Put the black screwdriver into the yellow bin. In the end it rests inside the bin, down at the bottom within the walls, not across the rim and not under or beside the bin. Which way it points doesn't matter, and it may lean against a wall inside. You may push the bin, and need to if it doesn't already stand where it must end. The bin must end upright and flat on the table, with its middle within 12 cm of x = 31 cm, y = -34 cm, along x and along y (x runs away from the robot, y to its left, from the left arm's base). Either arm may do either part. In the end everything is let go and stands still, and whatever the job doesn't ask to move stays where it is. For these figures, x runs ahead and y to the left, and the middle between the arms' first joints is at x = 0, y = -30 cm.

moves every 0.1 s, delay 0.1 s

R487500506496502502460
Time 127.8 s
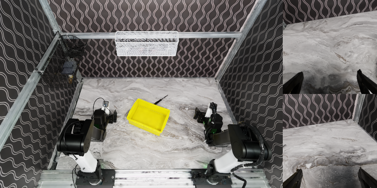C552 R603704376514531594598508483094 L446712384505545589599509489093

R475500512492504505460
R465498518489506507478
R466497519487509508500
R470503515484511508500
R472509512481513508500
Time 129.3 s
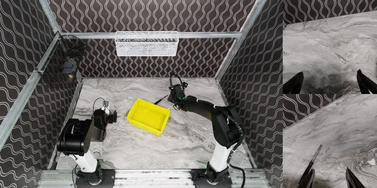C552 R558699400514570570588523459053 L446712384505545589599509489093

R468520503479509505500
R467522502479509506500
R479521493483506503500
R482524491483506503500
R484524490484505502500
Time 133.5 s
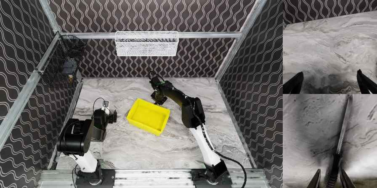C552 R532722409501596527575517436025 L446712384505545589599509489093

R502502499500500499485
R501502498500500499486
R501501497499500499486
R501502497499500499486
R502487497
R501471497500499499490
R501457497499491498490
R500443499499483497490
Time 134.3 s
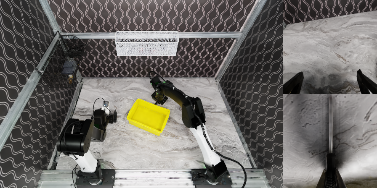C552 R533721408501597525575515436015 L446712384505545589599509489093

R499439500499477497490
R501448493499473496490
R506475485495480495490
R509495481492487494490
R505498489495493497490
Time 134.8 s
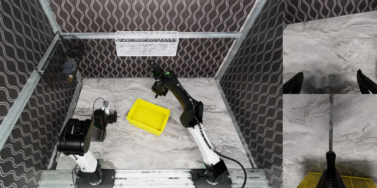C552 R532701409497596527588515455015 L446712384505545589599509489093

R501497497499496499490
R500496499
R500494501
R499494502
R499495502
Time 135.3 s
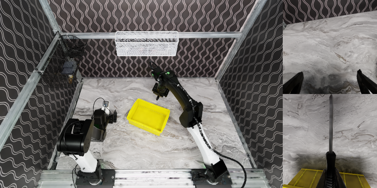C552 R533702407498597523591511459015 L446712384505545589599509489093

R499497502
R500498502
R500498501
hold
hold
R499497500
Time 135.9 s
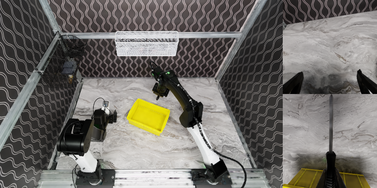C552 R533702407499597523591511459015 L446712384505545589599509489093

R499493502
R499491502
R499491502
R499491501
R499493501
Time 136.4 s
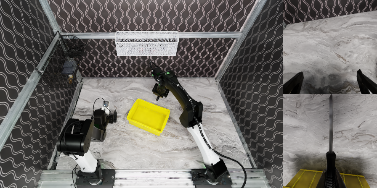C552 R533703407499597523591511459015 L446712384505545589599509489093

R500494501
R500495500
R500496500
R500498499
hold
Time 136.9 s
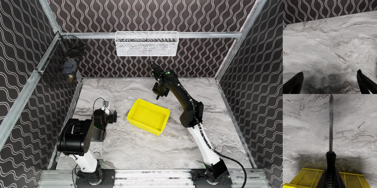C552 R533701407498597524591512460015 L446712384505545589599509489093

R500503499
R500504499
R500504500
R500504500
R497494491501493500490
R493484483503486500490
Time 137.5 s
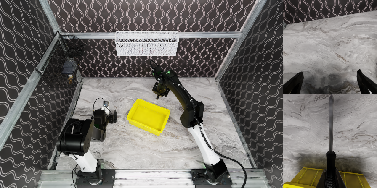C552 R533700407498597524591512460015 L446712384505545589599509489093

R489475474507480500490
R480464477513476504490
R472472474512473503490
R470485472508471500490
R472498470503471497490
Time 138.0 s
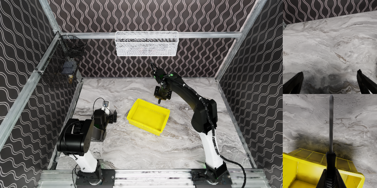C552 R533692393494596527597512481015 L446712384505545589599509489093

R477505466500471494490
R480504463498472494490
R480500461498472494490
R481502461498472494490
R483508459498471493490
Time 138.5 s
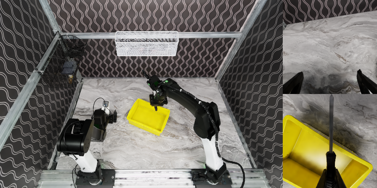C552 R525693380491597523599506514015 L446712384505545589599509489093

R488522464497471492490
R490531472496471492490
R492538485498476494490
R493542493499480496490
R493548497499487498490
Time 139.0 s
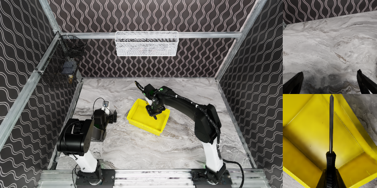C552 R522701368494598517590498544015 L446712384505545589599509489093

R492550499499491499490
R492551501499494499490
R492551500499496499490
R493539499499497499526
R494526499499497500526
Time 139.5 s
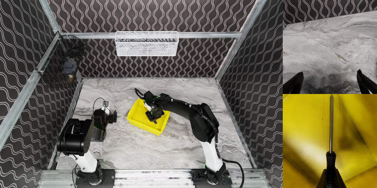C552 R522715368494598517586497550017 L446712384505545589599509489093

R494517499499497500521
R495515497498497499500
R498516495497497498500
R499516494497498498500
R499502494497498498500
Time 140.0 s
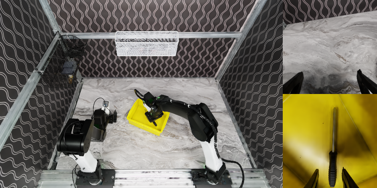C552 R521717369492598518586497551040 L446712384505545589599509489093

R499485495497499498500
R500460497
R499441499
R501431498
R505427494
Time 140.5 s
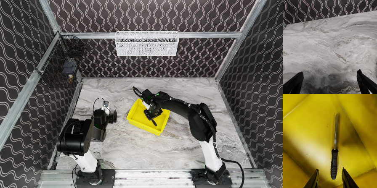C552 R519709370493598517585497552040 L446712384505545589599509489093

R508446491
R510467488497499498500
R511485487497499497500
R508489490
R504488494
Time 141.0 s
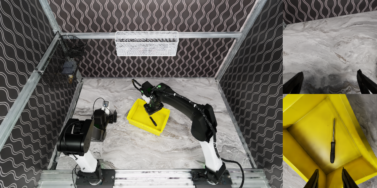C552 R519696370494598516585497553040 L446712384505545589599509489093

R503488495
R502488497
R501488499
R501492500
R500496501
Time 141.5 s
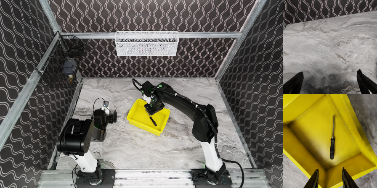C552 R520694368494599516585497553040 L446712384505545589599509489093

R499499502
hold
hold
hold
hold
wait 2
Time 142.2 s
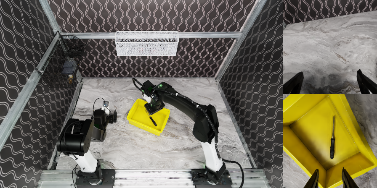C552 R520693368493598516585497553040 L446712384505545589599509489093

R500502500
R500502500
hold
hold
hold
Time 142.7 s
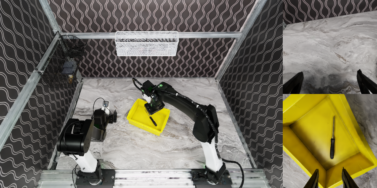C552 R520693368493598516585497553040 L446712384505545589599509489093

hold
hold
hold
hold
hold
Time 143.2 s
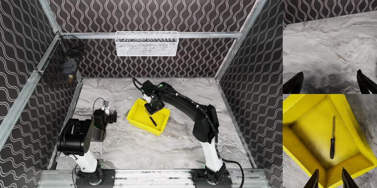C552 R520693368493598516585497553040 L446712384505545589599509489093

hold
hold
hold
hold
hold
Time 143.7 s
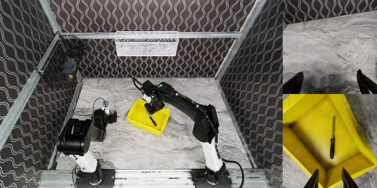C552 R520693368493598516585497553040 L446712384505545589599509489093

done
